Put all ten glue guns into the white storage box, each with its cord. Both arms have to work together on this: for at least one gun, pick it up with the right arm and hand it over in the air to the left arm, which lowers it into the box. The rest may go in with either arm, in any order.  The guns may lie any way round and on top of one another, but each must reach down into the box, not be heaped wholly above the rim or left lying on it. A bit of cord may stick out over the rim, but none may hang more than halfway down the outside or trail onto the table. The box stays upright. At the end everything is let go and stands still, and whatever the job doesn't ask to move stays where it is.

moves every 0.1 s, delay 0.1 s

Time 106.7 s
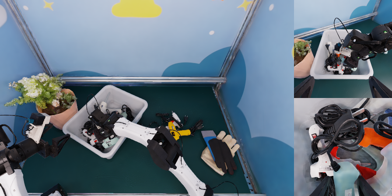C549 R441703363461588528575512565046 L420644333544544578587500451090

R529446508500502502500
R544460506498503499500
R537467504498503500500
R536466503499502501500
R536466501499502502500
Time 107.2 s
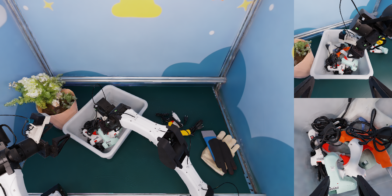C549 R453692367464589529579512560046 L420644333544544578587500451090

R542465501498502501500
R532466501
R534467504500502503500
R538472502499502502500
R544474500498502501500
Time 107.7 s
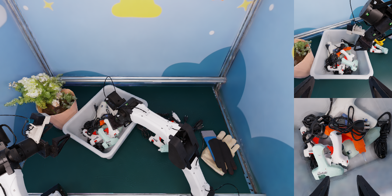C549 R466686368467590528582513556046 L420644333544544578587500451090

R535474501
R536475502500501502500
R537478500500501502500
R544480500499501501500
R535480500
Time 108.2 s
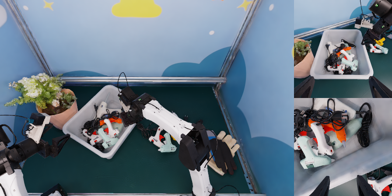C549 R481683370470592526585513552046 L420644333544544578587500451090

R536481501500501502505
R537484500500501502505
R543487499499501502500
R534485499
R534487500500500502500
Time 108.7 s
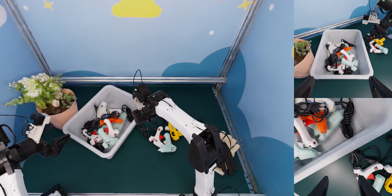C549 R496682372473593525587513547051 L420644333544544578587500451090

R535490500500500502500
R540494499499501501500
R532493498
R532494500501500502500
R533497499501500502500
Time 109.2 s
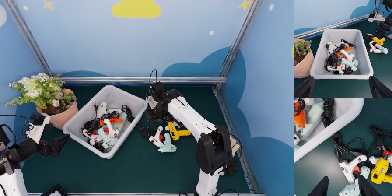C549 R512684374476594523590512542051 L420644333544544578587500451090

R538500500500500502500
R529496502502500503500
R528498504503500503500
R528501503503500503500
R531503503502500502500
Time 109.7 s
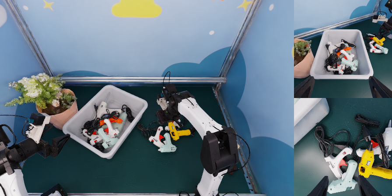C549 R525689374479596520592512538051 L420644333544544578587500451090

R526500504503500502500
R521498505503500502500
R517498504504499503500
R515499503503499503500
R514499502503499503500
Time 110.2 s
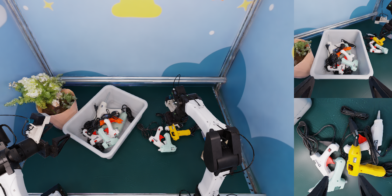C549 R536695375481596519593512535051 L420644333544544578587500451090

R511496503503499503500
R508495502503499503500
R506495502503499503500
R506496501503499502500
R506496501502499502500
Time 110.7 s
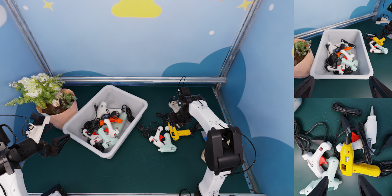C549 R540697375481596519593512534051 L420644333544544578587500451090

R507496501502499502500
R505495502502499502500
R503495501502499503500
R500495500502499503500
R500495500502499503500
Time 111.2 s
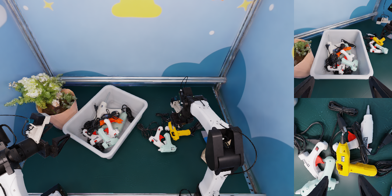C549 R542697376481596519593511534051 L420644333544544578587500451090

R499495500502499503500
R499494500502499503500
R499494500
R499494500
R500494500
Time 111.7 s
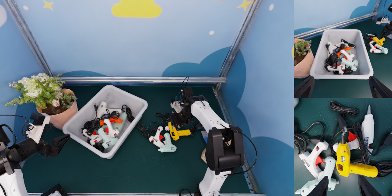C549 R542698376479596519593513534051 L420644333544544578587500451090

R500495500
R500497500
hold
hold
hold
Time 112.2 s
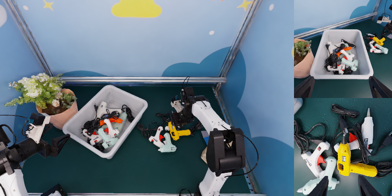C549 R542696376478595521593513535051 L420644333544544578587500451090

R498516501
R496529501501501499500
R496531502
R496529507
R494525513504502499500
R493527512503502499500
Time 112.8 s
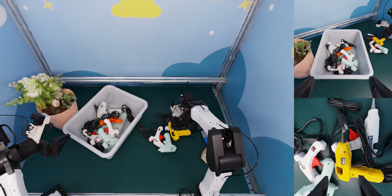C549 R542704376478595523593513535051 L420644333544544578587500451090

R494528509
R496524509
R497520508
R498517506
R497517505
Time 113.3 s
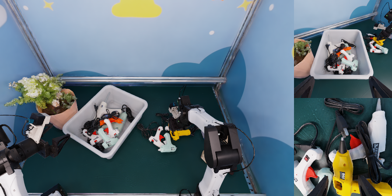C549 R540711378477594524593513534051 L420644333544544578587500451090

R497517505
R498518504
R498516504499501498500
R499514504499501498500
R499512503498501497500
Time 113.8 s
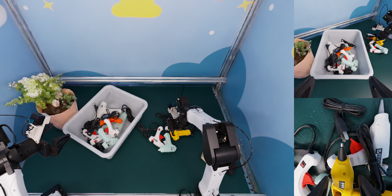C549 R540713379477594525593513534051 L420644333544544578587500451090

R499512502498501497500
R499510501498501497500
R499509501498501498500
R499508501498501498500
R499508501498501498500
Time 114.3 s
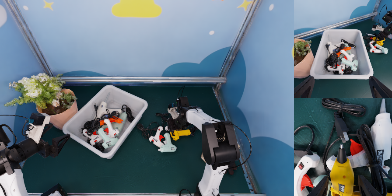C549 R539714379478594525593513534051 L420644333544544578587500451090

R500507502
R500503502
R502501501500501499460
R502500501500501499460
R501499500500501499463
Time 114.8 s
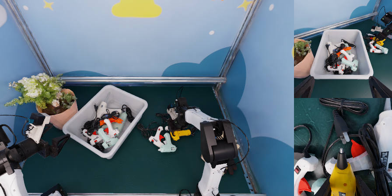C549 R539716380479595524593513534038 L420644333544544578587500451090

R501499500500501500463
R501499500500500500463
hold
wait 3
R500476500
R499452500
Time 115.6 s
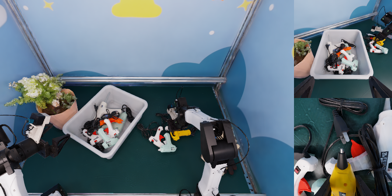C549 R539716379479595523593512533038 L420644333544544578587500451090

R492432501503497500490
R487419501506494500490
R479417496507490500490
R474421492507487499490
R472427489506485498490
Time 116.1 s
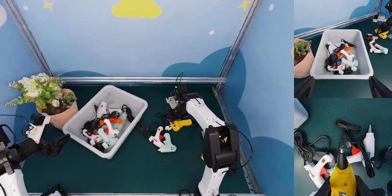C549 R535692383479594527592510538038 L420644333544544578587500451090

R473429488506484498490
R473428489507484498490
R473431491508484498490
R465442492509485498490
R458452492509485499490
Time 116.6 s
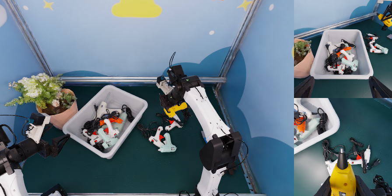C549 R521658382473589536582502557038 L420644333544544578587500451090

R456469493508486499490
R457477496508488499490
R459483498508490500490
R471488501507493500490
R469491503508494501490
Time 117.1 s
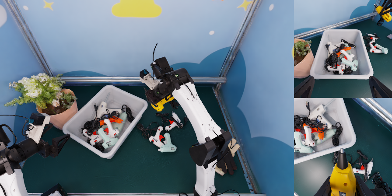C549 R503649380467586539572496569038 L420644333544544578587500451090

R465492504509494502490
R455491506511492503490
R461490507511493504490
R461490510512494505490
R460491511513494505490
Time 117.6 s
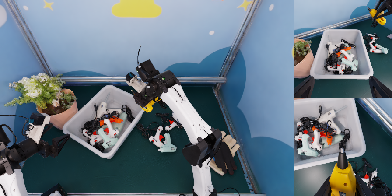C549 R492651378465585539566493575038 L420644333544544578587500451090

R452493511514493506490
R458494510512494505490
R457494510512494506490
R457494511513494506490
R451493512514493507490
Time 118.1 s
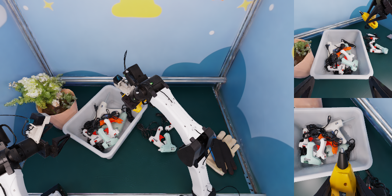C549 R477653378460581543560487579038 L420644333544544578587500451090

R458491510513494506490
R457494510513493506490
R456493511514493506490
R451492511515492507490
R458490510513493507490
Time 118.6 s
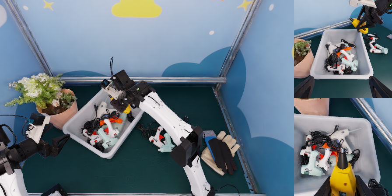C549 R464657379456578545554483582038 L420644333544544578587500451090

R460497509512493506490
R463501510512493505490
R460507510513492504490
R466505508511493504490
R474516507509493501490
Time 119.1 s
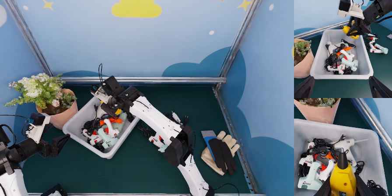C549 R451664379452574546546477586038 L420644333544544578587500451090

R481523508507492499490
R484530509507491498490
R485520509507493500490
R486522503505492499490
R487523498504492498490
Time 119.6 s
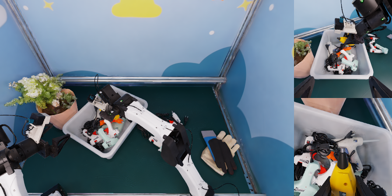C549 R449677380454578544539473588038 L420644333544544578587500451090

R488529493502491496490
R487522494502493497490
R488518484502494499490
R490516475501496500490
R493514469501497500490
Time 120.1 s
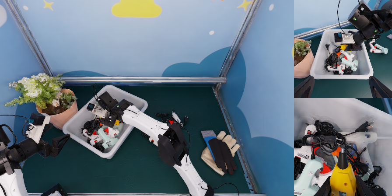C549 R448691375460583539530471591038 L420644333544544578587500451090

R494504474
R496505486501500504490
R495501495503501506490
R494501497502501507490
R494502498502501507490
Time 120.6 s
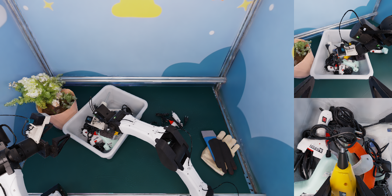C549 R448698367463584538527470592038 L420644333544544578587500451090

R495504497501500506490
R495505496500500506490
R495507495499499505490
R495510494498499505490
R495512494498499504490
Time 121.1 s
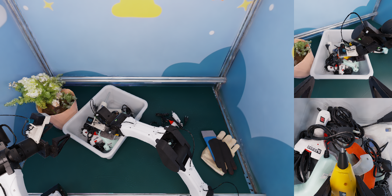C549 R448699367461583541528468591038 L420644333544544578587500451090

R495514493498499504490
R495514494497499504490
R495513494497499503490
R495512494496499503490
R495512494496499503490
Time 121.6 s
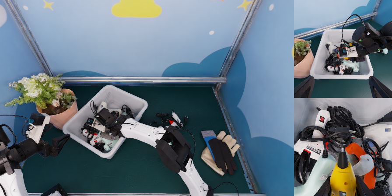C549 R448699367461582543529467590038 L420644333544544578587500451090

R495512494496499503490
R495512494496498503490
R495511493496498503490
R496511493496498503490
R496511493496498502490
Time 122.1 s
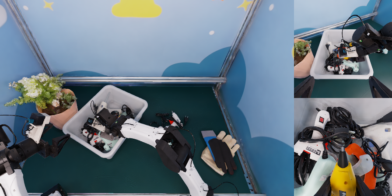C549 R448700367460581543530467590038 L420644333544544578587500451090

R496510493496498502490
R497509493495498502490
R496509493495498502490
R497509493495498502516
R497509493496498502516
R497508493496498501514
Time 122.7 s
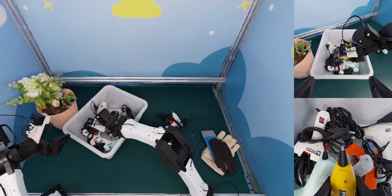C549 R447701367459581542530469590045 L420644333544544578587500451090

R499504496
R500502498
hold
R501478495
R501456490501501498500
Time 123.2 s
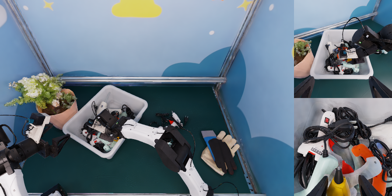C549 R447702365457582538529473592052 L420644333544544578587500451090

R506446493500509500500
R513443501499518503500
R527450508498526503500
R536451513498530503500
R541452516500531505500
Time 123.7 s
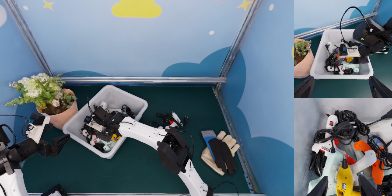C549 R448695360463586535539480590052 L420644333544544578587500451090

R542451518501532506500
R546455521502533506500
R548461522501533505500
R549467521501533505500
R549471519500533504500
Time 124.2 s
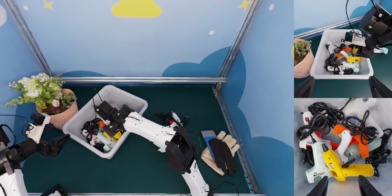C549 R461688364475589539570488571052 L420644333544544578587500451090

R549472517501532504500
R550473517501532504500
R550474516501532504500
R550474516501532504500
R550475516501532503496
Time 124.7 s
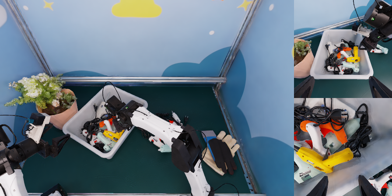C549 R476686368487591538590495542052 L420644333544544578587500451090

R551476515501531503500
R551477514501531502500
R550475514501531502500
R550476513501531502500
R549476513502530502500
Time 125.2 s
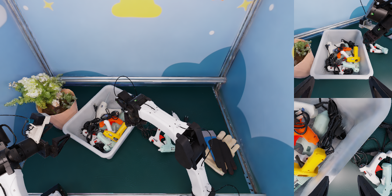C549 R491687372499595532600498508049 L420644333544544578587500451090

R547478514502530503500
R546479513502530503500
R545482512502530503495
R543485511501529503495
R542489510500529503500
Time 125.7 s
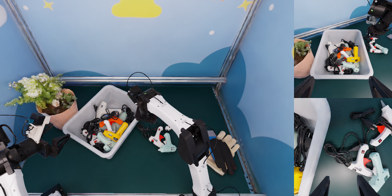C549 R506688376507596525596500472045 L420644333544544578587500451090

R542493509499529502500
R540498509499528502500
R539503508498528501500
R538509508497528501500
R538515506495528500500
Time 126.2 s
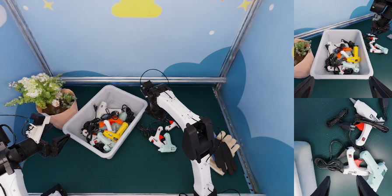C549 R519690380509598517581503441045 L420644333544544578587500451090

R535517504495526499500
R531515503495523499500
R527511501496520499500
R520504500498514498500
R519502500499512498500
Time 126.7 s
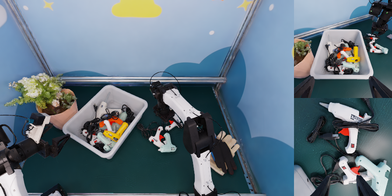C549 R528698382509599507561500421045 L420644333544544578587500451090

R518501500499510497500
R519503500498510497500
R520503501498509497500
R520503500499509497500
R519501500499508497500
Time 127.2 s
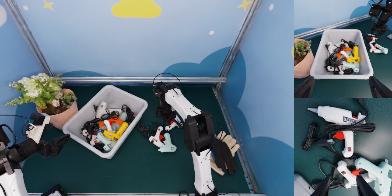C549 R530701382509600504553498415045 L420644333544544578587500451090

R518501500499508497500
R516499502500506496500
R514497501500504496500
R512496501501503496500
R512494501501502496500
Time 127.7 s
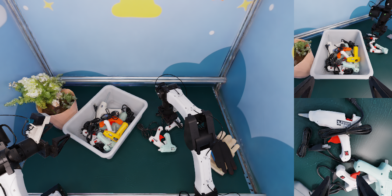C549 R532703382508600501548497412045 L420644333544544578587500451090

R512493501501502496500
R512493501501501496500
R511493501501501496500
R509494501501501496500
R506494502502500497500
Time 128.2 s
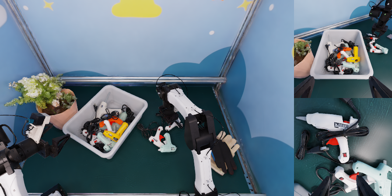C549 R534702382510599500547495412045 L420644333544544578587500451090

R503495502
R502495502
R501496501
R500496501
R499496501
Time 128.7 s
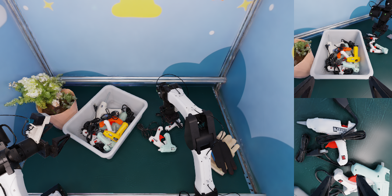C549 R535702382513599501546495412045 L420644333544544578587500451090

R499496501
R499497501
R499497500
R499497500
R499497500
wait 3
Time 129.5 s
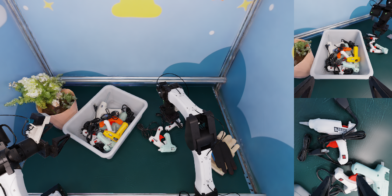C549 R535701382512599502547496412045 L420644333544544578587500451090

hold
R502516498
R504529496
R505532495
R504531500
R502527505502500501500
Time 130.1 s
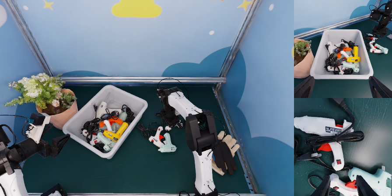C549 R536708380513599500546494411045 L420644333544544578587500451090

R502525505
R502524503
R502523502
R502522501
R502521500498500500500
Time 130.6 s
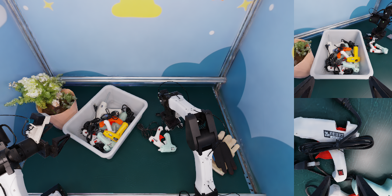C549 R537714381512599503546498411045 L420644333544544578587500451090

R502521500
R502523499
R502524498496500500500
R502525498496500499500
R501524498495500499500
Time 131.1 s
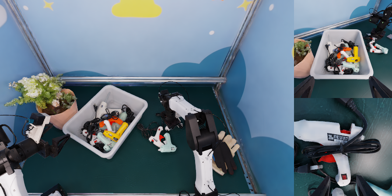C549 R537715383511599506545500411045 L420644333544544578587500451090

R501522497495499499500
R501520496495499499500
R501517496496499500500
R501516496496499500500
R501517496496500500500
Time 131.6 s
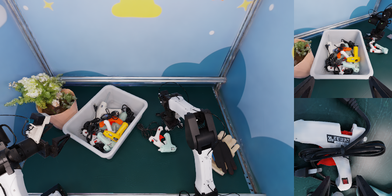C549 R537717383511599505545499411045 L420644333544544578587500451090

R501516495496500500500
R500512495496500500500
R499505497
R499500499500500500460
R499498500500500500460
